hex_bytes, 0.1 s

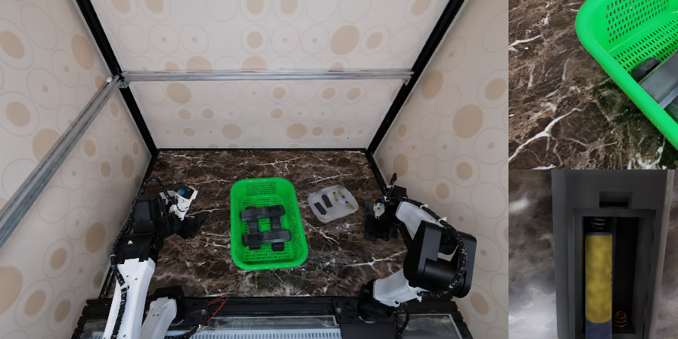R 464 832 383, 4 99 11, 96 -1 -29, 16. L -185 655 373, 44 57 69, 84 1 -54, 74. Camera 881, 1 76 65, 100 -1 0

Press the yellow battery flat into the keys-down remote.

7E77FC8118048267FFD45800800800800800800342
